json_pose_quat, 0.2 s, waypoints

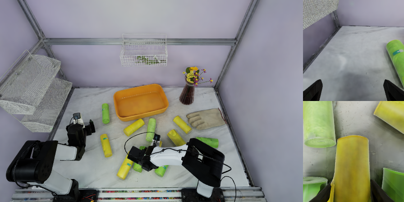R 210 -80 25, 54 -17 -82, -29 -96 1, 54. L 375 346 87, 89 28 -36, 27 -96 -10, 94. Camera -114 -58 883, 63 -1 -77, -1 -100 0
{"right": {"position": [0.210, -0.080, 0.025], "rotation": [0.047, 0.944, -0.140, 0.295], "gripper": 0.054}, "left": {"position": [0.375, 0.346, 0.087], "rotation": [0.115, -0.821, -0.084, -0.553], "gripper": 0.094}}

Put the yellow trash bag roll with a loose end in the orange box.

{"right": {"gripper": 0.034}}
